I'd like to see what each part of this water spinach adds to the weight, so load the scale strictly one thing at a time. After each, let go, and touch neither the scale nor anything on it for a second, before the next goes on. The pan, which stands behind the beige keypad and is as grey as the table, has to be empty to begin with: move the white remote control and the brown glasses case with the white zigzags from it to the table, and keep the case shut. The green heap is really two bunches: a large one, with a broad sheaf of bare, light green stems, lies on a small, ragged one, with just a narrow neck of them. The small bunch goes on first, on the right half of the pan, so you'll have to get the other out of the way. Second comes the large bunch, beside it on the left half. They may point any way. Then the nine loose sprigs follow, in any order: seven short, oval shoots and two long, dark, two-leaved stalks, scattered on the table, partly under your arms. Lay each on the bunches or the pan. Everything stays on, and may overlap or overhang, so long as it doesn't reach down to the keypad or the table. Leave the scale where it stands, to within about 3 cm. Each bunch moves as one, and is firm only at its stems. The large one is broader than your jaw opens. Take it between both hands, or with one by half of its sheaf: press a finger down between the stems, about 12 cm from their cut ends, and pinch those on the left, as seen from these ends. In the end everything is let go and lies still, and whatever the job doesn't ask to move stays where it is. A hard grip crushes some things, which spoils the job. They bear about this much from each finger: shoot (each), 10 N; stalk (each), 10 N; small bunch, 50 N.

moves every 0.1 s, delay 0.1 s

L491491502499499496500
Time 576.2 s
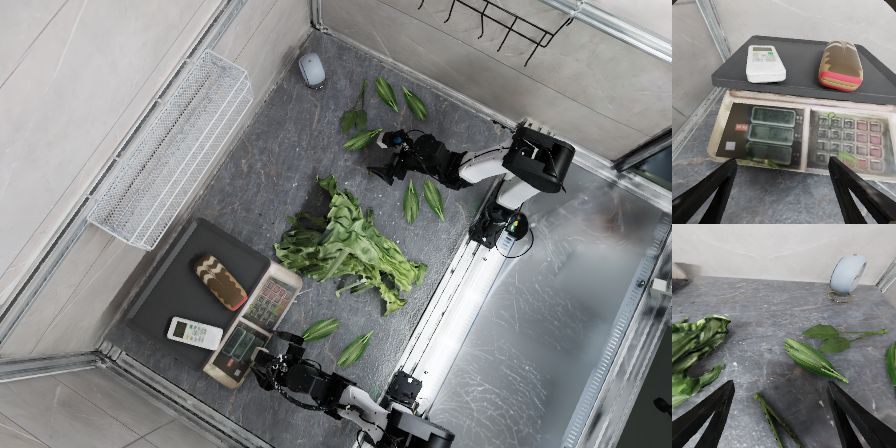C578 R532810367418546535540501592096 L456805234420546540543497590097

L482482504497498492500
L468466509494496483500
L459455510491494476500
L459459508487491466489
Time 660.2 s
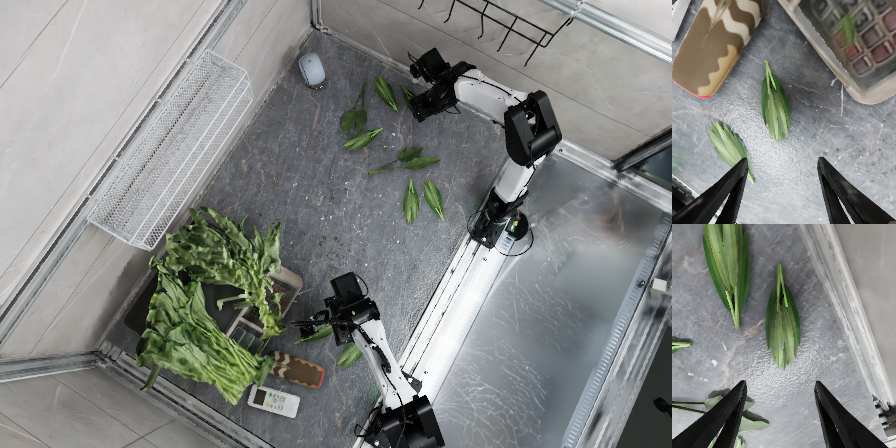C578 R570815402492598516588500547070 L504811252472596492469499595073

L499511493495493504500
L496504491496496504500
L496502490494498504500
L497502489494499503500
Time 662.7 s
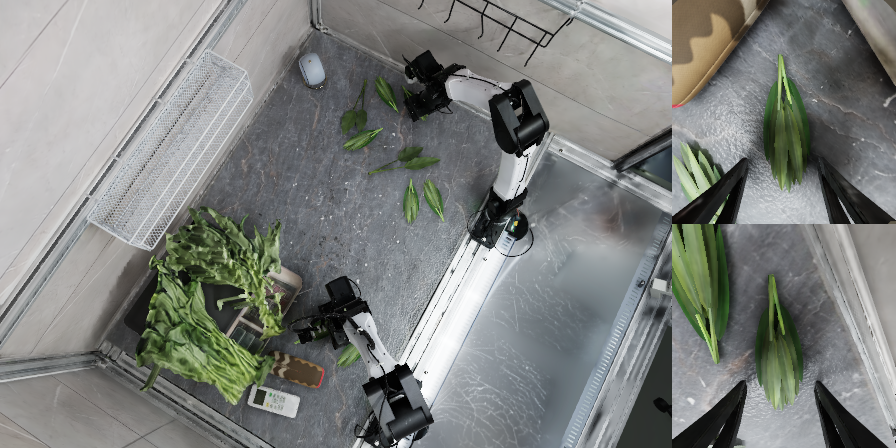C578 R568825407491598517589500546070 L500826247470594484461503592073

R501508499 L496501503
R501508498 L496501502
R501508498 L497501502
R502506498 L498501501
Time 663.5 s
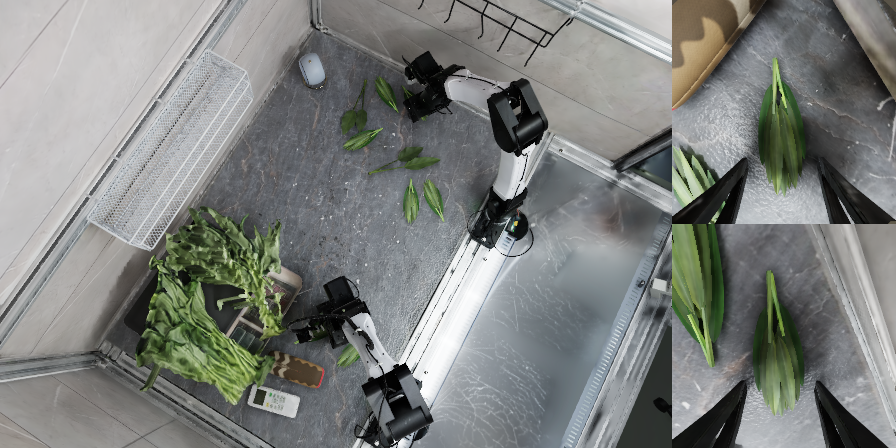C578 R568827407492598516589500546070 L498827248469594486461501592073

hold
R501501500500500500482
R501501500500500500482
R501501499500500500490
R501501498
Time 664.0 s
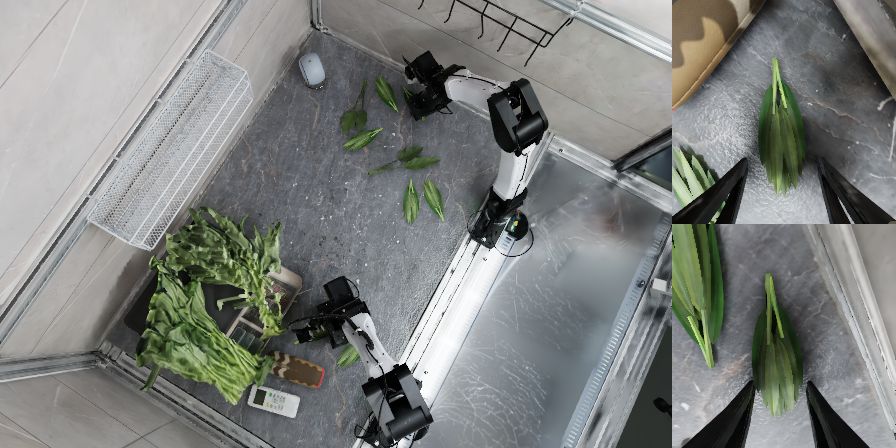C578 R568827407491598517589500546053 L498827248469594486461501592073

R500501498
R500501498
R500501498500500499487
R500501498500500499487
R500501497499500499493
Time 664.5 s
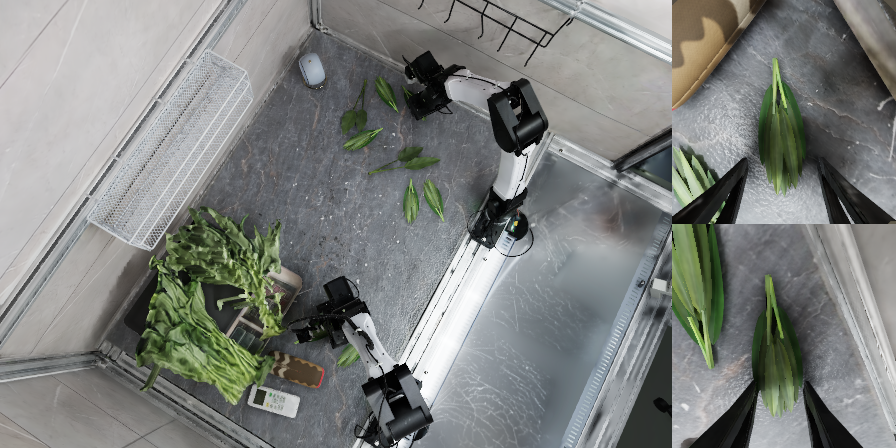C578 R568827408491598517589500546046 L498827248469594486461501592073

R501501497
R501501497
R501501497
R501501497
R502501498
R502501498
R502501498
R501501498
R502501498
R502501498
R502501498
R501501498 L500500500500500500479
R501501498 L500500500500500500479
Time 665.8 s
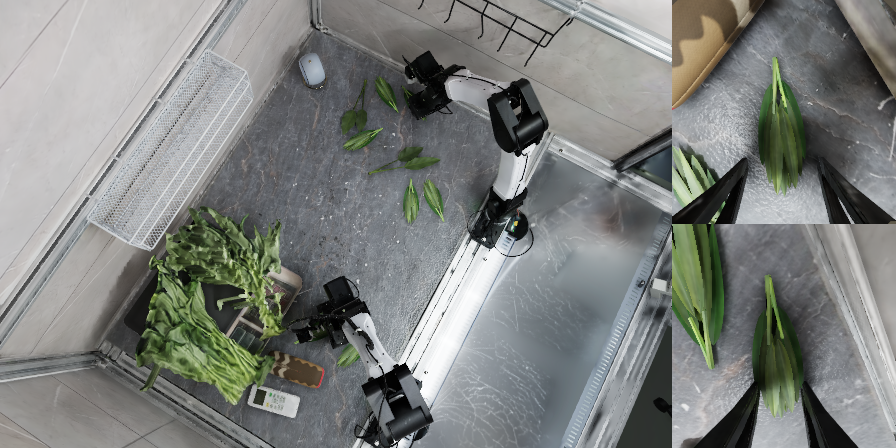C578 R568827408491598517589500546043 L498827248470594486461501592068

R502501498 L500500500500500500489
R502501498
R502501498
R502501498
R502501498 L500500500500500500488
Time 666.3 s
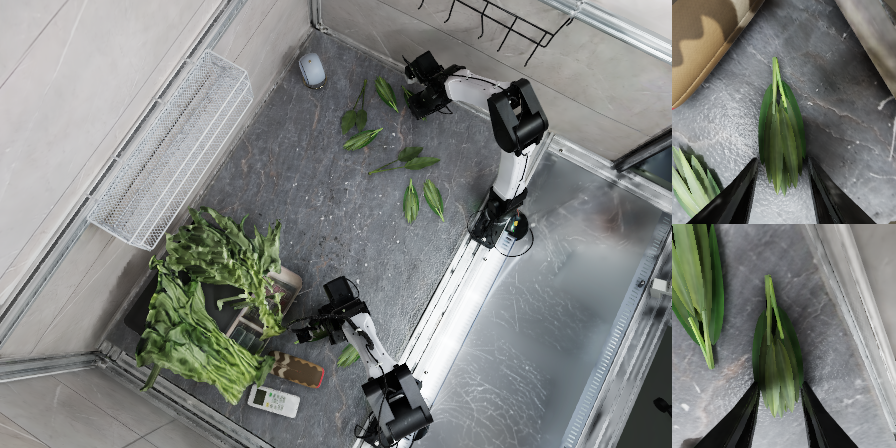C578 R568827408491598517589500546043 L498827248470594486461501592053

R502501498 L500500500500500500488
R502501498 L500500500500500500493
R502501498
R502501498
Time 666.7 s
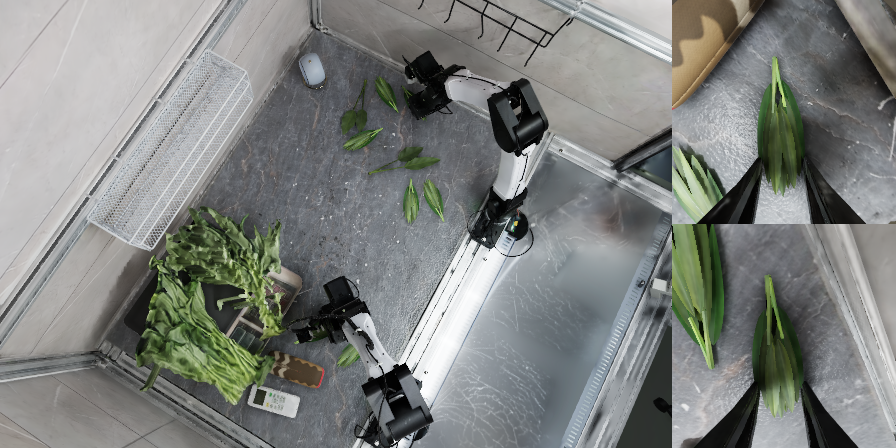C578 R568827408491598517589500546043 L498827248470594486461501592043

R502501498
R502501498 L500500500500500500507
R502501498
R502501498
R502501498
R501501498
R502501498
R502501498
R502501498
R502492498 L501490500
R501483498 L502481500500502500500
R497474489 L509463498500505499500
R490464482500499500500 L514446500502509499500
R478457469503498502500 L518426502503516498500
R467453459505498503500 L523416501502522496500
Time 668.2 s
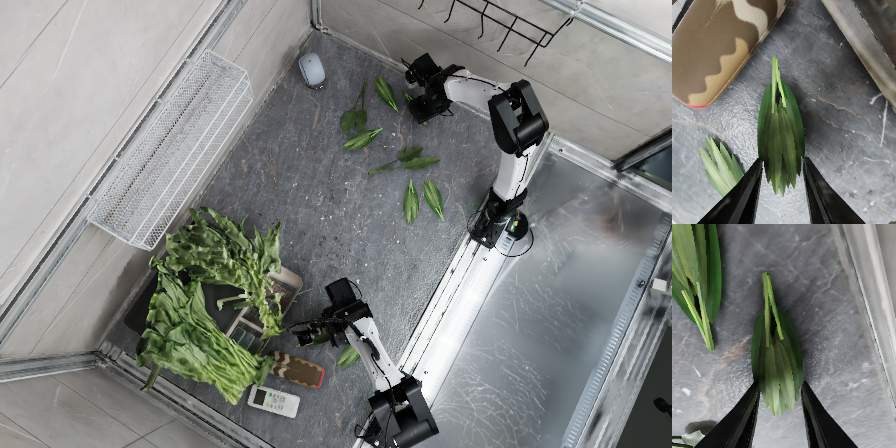C578 R568825402495599511588499547043 L501818246471595486465502594043

R460458447506499504500 L519410498500527495500
R460467437504500503500 L514408495498531494500
R462476432503501502500 L497414496496534494500
R462479433503502502500 L485421498496536495500
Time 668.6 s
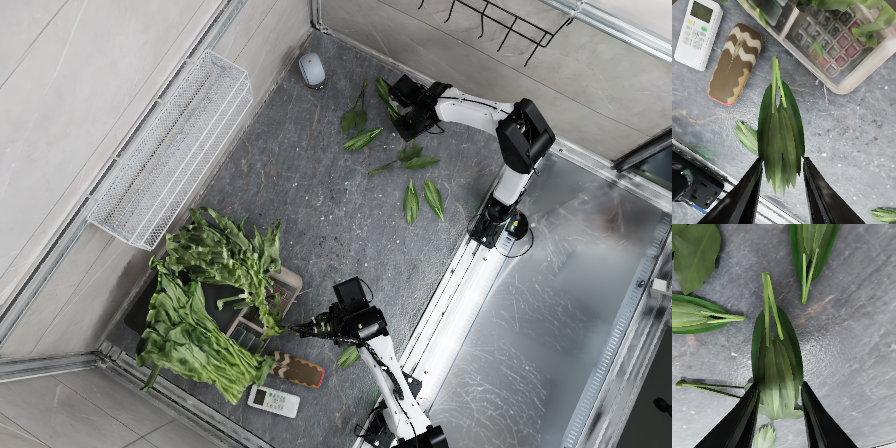C578 R556816386493599513585499553043 L504794249471596497484498599043

R462481435504503503500 L462437502496538496500
R461482436504504504500 L449451509496542496500
R458483437504504505500 L435471517497545498500
R454483437504504506500 L429481523500548500500
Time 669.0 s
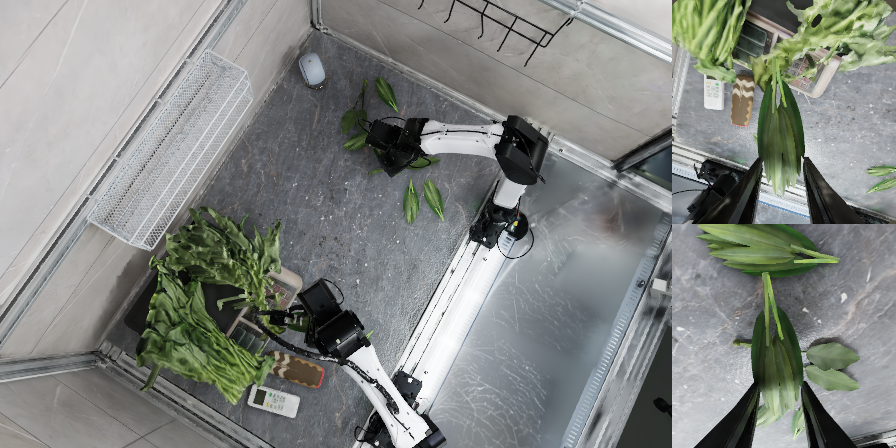C578 R544815357495599512581497559043 L489770250476597504518500598043

R450487438504504506500 L425491527503549503500
R451491437504504506500 L422495531506548506500
R453494438503505505500 L421502533508546509500
R453495439503505506500 L418505536510544512500
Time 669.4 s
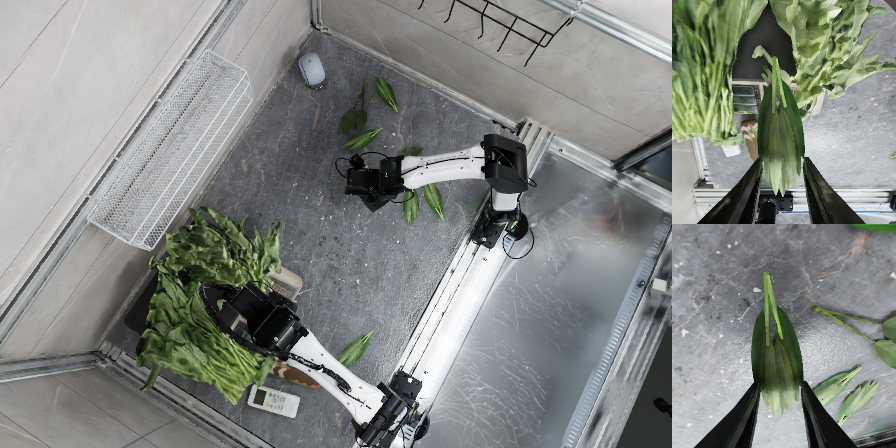C578 R532814336494599513578496562043 L467770254482598511549500587043

R456497444503505506500 L423509535510539515500
R460499448502504506500 L427510534511534517500
R465502456502504505500 L442512530510528515500
R468503462502503505500 L449511528509523514500
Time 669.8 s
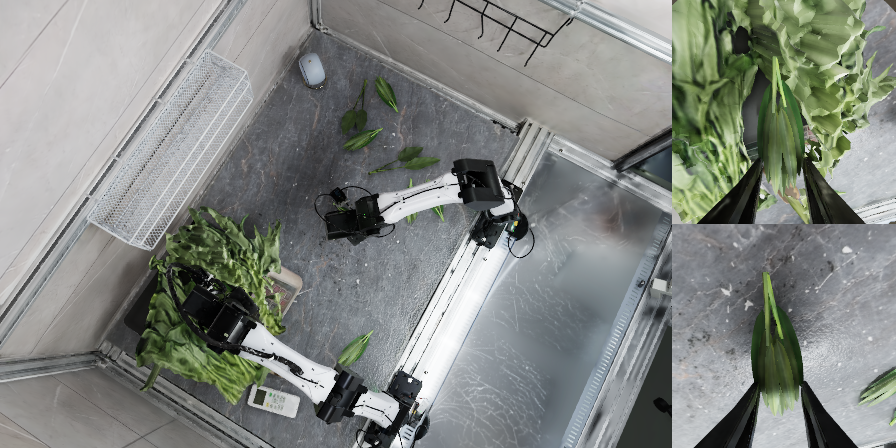C578 R518819313493599514578496563043 L441780261483596523578499563043

R475507474502503505500 L466515523507516509500
R480510483502503505500 L478518519504512505500
R485509492502503505500 L487516515503508502500
R482506497501502507500 L489514513502505501500
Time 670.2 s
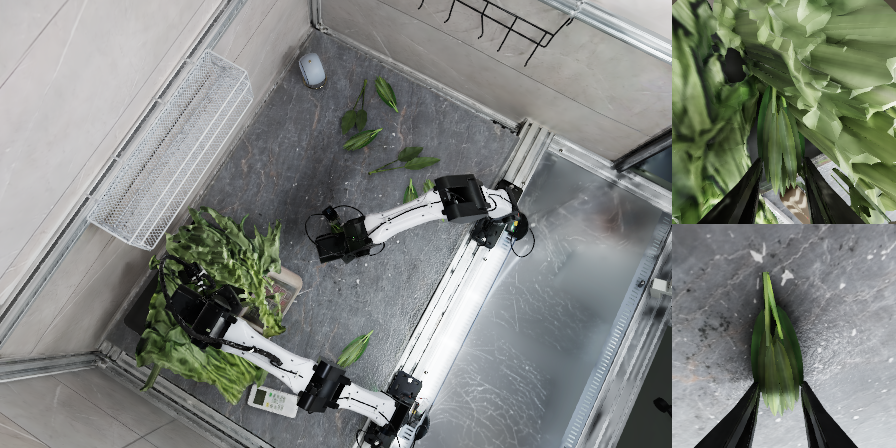C578 R515826305496599515578493562043 L433791264486596526586499551043

R481498497501501508500 L490503512503503503500
R483498498501501508500 L491493511504503504500
R485498498501501507500 L493489510505502505500
R485498498501501507500 L493489510505502505500
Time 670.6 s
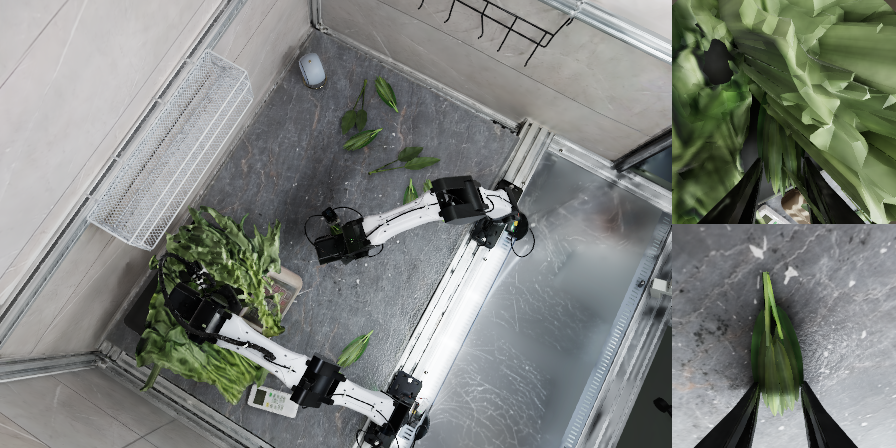C578 R514827304495599516579494561043 L432795265489596524587498550043

R485498498501501507500 L494491509504502504500
R485498498501500506500 L494490509504502504500
R486498498501500506500 L494491509504502504500
R485497498501500506500 L495492507504501504500
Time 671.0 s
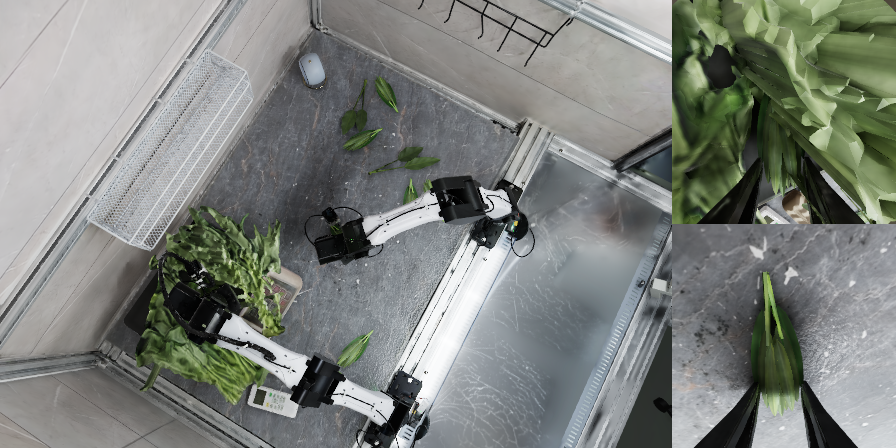C578 R514827304495599516579494561043 L432795265488596525587498549043

R487497499501500506500 L497496506503501502500
R491497499501500504500 L498498504
R494497499 L501498501
R497497499 L500498500
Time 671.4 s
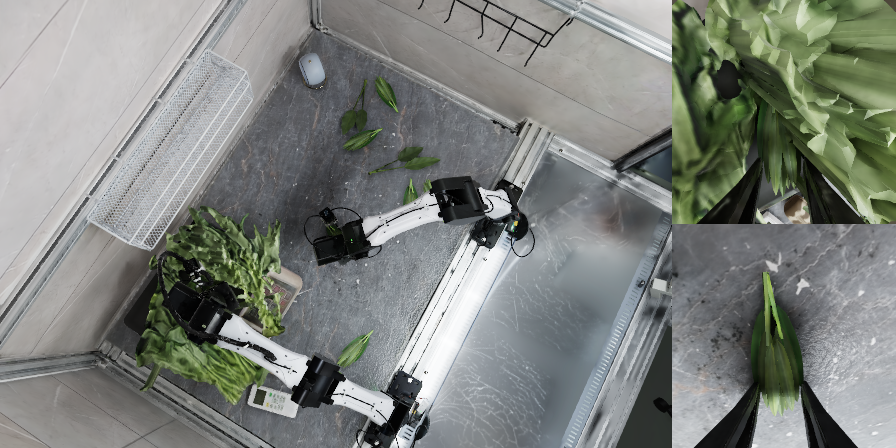C578 R511827304491598517579497561043 L430793267486595528588498548043

R498498499
R499498500
R499498500
R500498500
R500498500
R500498500
R500498500
R500498500
hold
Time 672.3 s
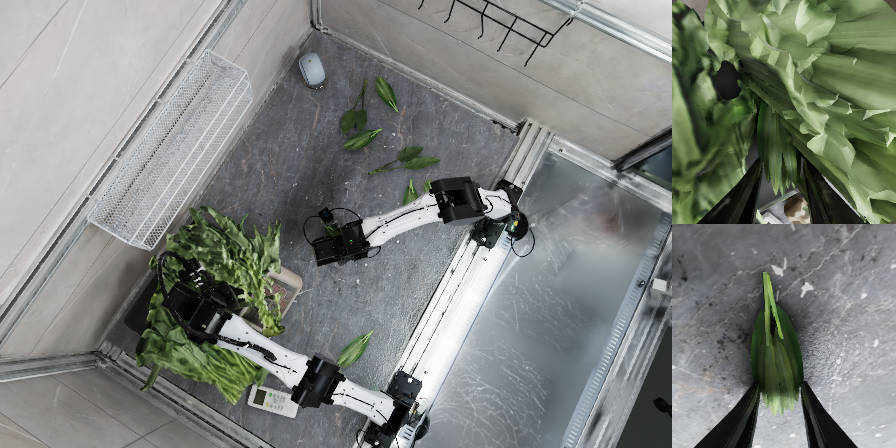C578 R510827304490598517579498561043 L430793267486595529588498548043

hold
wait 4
R502499500500500500514 L501500500499500500514
R502499500500500500514 L501500500499500500514
R502500500500500500509 L501500500499500500509
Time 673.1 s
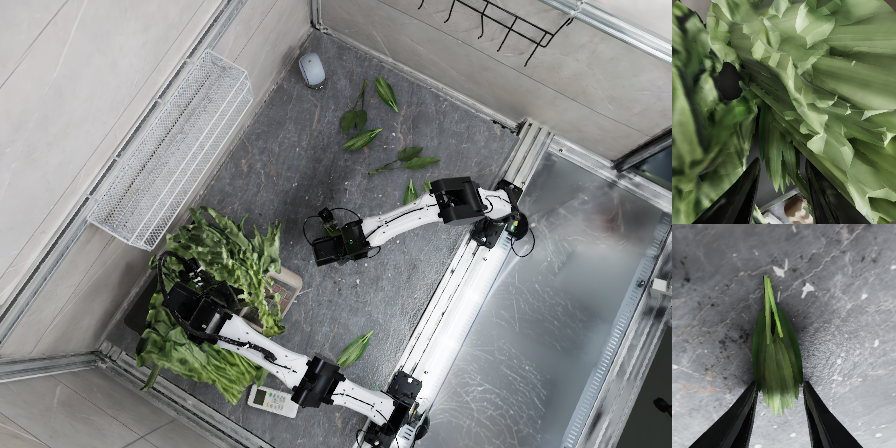C578 R510826304490598517579498561052 L430793267486595529588499548052

L501502499
L500502499
L500502499
L500502499
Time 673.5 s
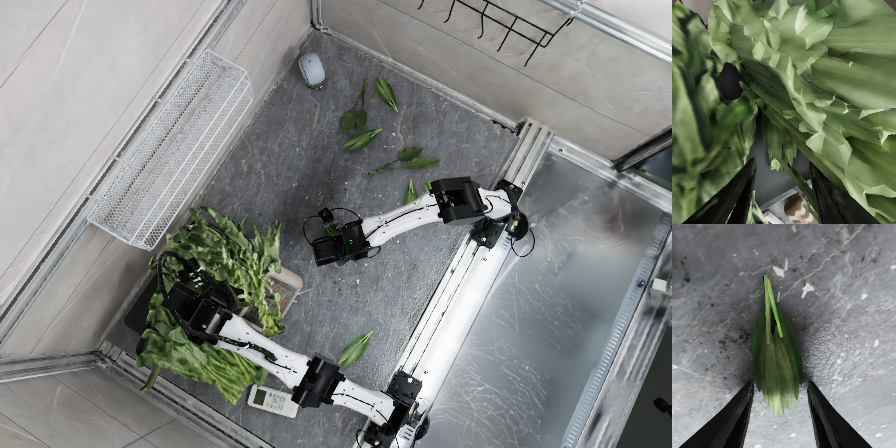C578 R510826304489598517579498561056 L430792267486595529588499548056

L500504499
R503486499 L500491497501499502500
R503472498 L501478495503499505500
R505462506 L505468495503499505500
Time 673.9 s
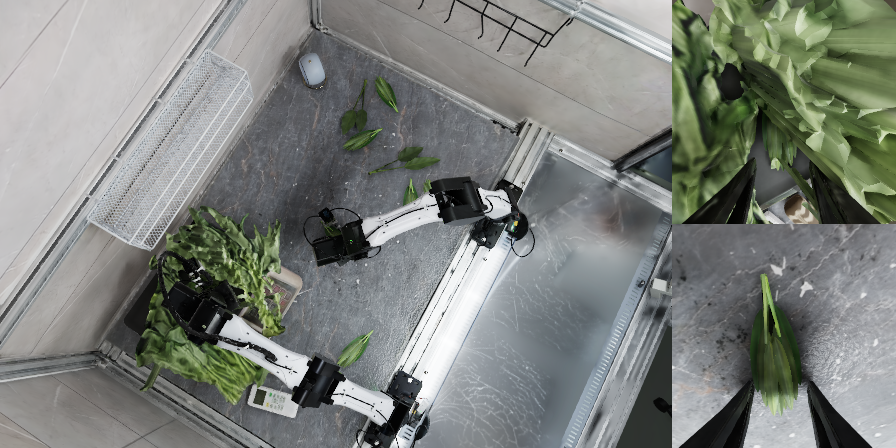C578 R511827304491598517580497561056 L430792267486595529588499548056

R504453513500501502500 L508456497503499505500
R508454534501502503500 L519446502503499505500
R512460552501503503500 L531444506503498504500
R519471576503504502500 L554457512501497500500
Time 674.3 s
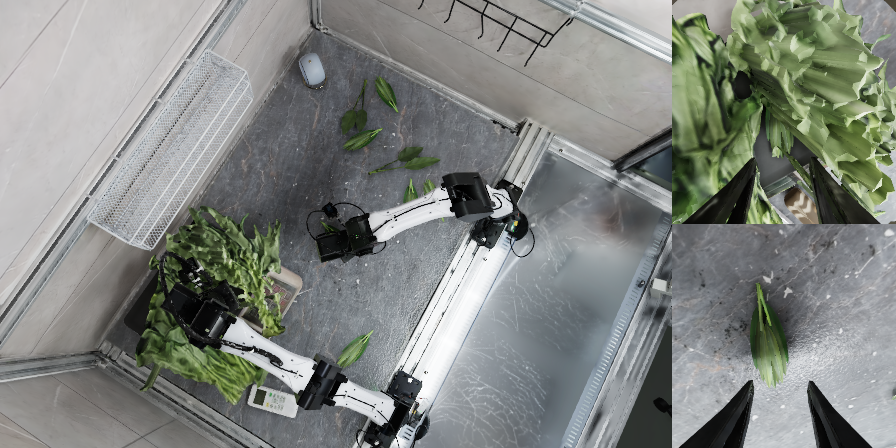C578 R513816307490598517580498560056 L432783267482594531588501548056

R525480588505504501500 L570462519500497499500
R524487590506503502506 L580477524499496499506
R520489588506501504506 L577489527500494500506
R517490588506500506506 L572508526501491501506
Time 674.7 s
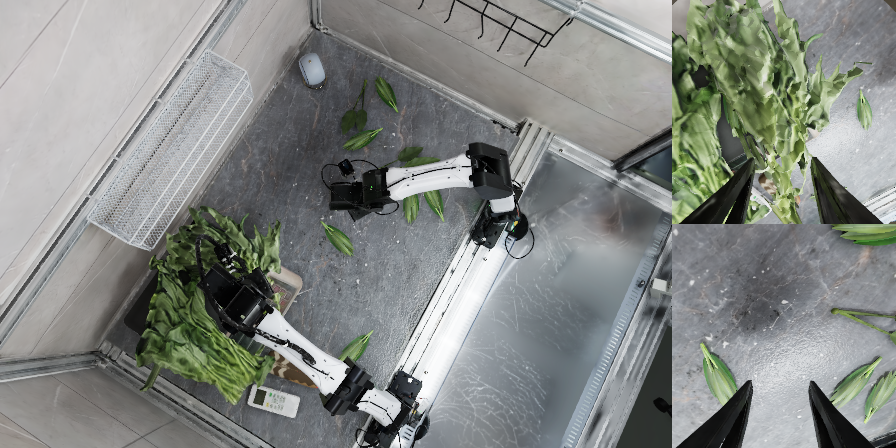C578 R523811335493598521586495551060 L455775273486595528588499547060

R516491589506500506500 L564518527502489502500
R515493589507500506506 L558527528503488503505
R515494589507500506500 L554529531505488505500
R515497589507499506500 L551533532506488506500
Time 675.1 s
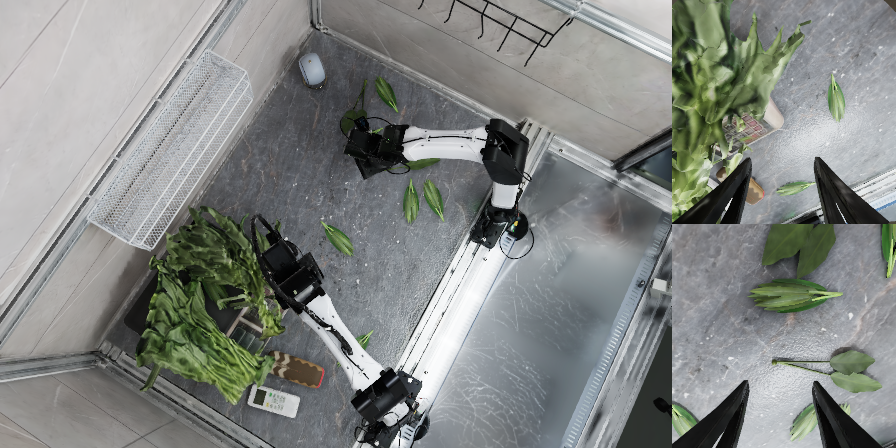C578 R531810364492596525590496544067 L482785281489597522587498549066

R515497590507499506500 L550535532507488506500
R513500588507498506500 L544537531508488506500
R511504585506497506500 L541538530508488505500
R504507577505496506500 L532535527508489505500
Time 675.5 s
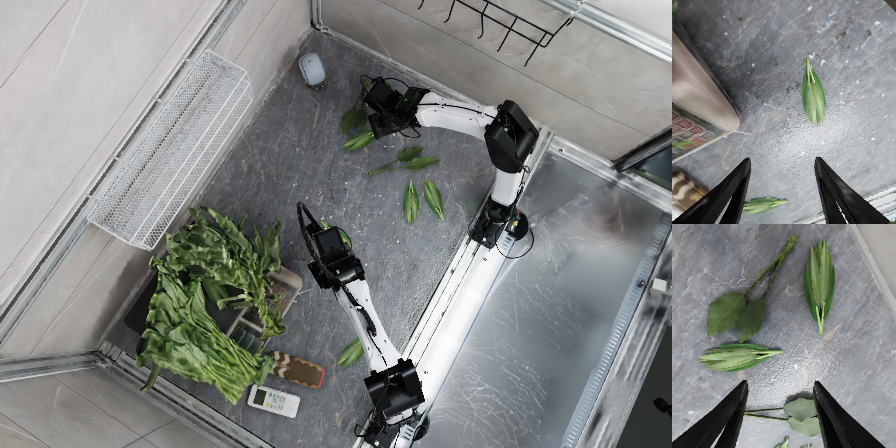C578 R541810392492594532593496537068 L502801288487597520585501552067

R499507571504495506500 L526535525508490504500
R494507558504495506500 L517536520506491503500
R492508548504495506500 L511538514503492503500
R490505531503495505500 L503525510503493503500
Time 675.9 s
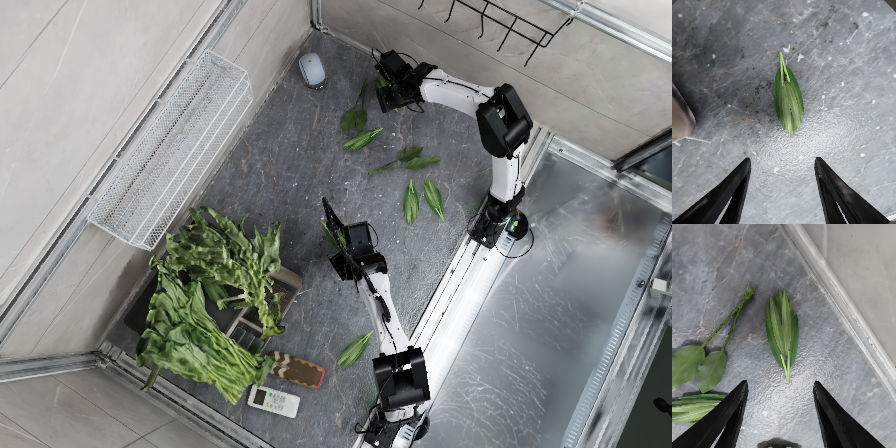C578 R546814411491594534593496536068 L513810294484596524583500556067

R488501519502495505500 L499514506502495502500
R487496513502496505500 L496506503502496502500
R487495512503497505500 L496505500501497502500
R488496512502497505500 L497505499500498502500
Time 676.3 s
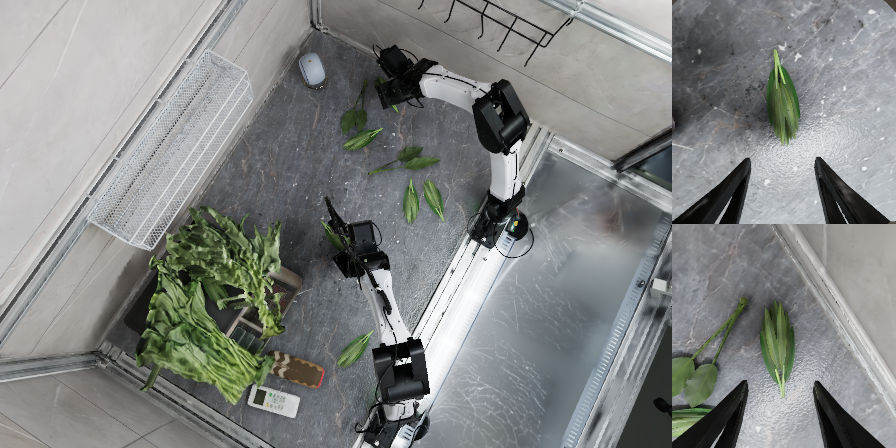C578 R546816415490594534593496538068 L514815297482595525581499559067

R489497511502497505500 L497506498
R491497510502498504500 L498506498
R496499506 L499506497
R498500504 L500504498
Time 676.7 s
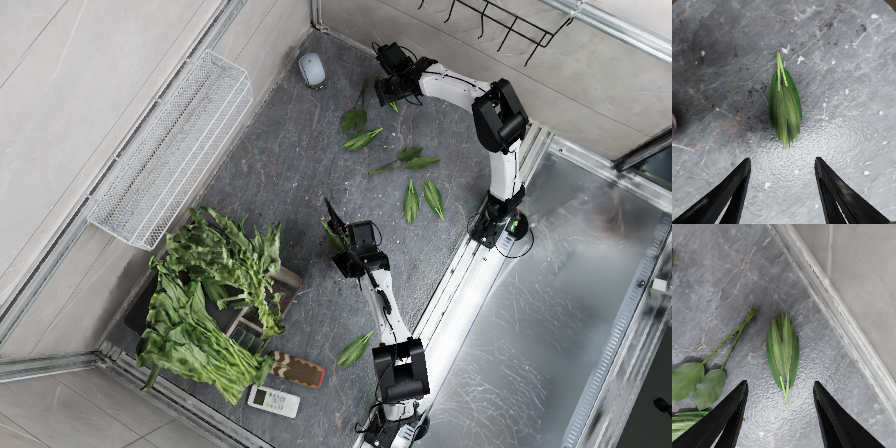C578 R544816418486593535592499540068 L513815297481595525580500560067

L500502499
hold
hold
hold
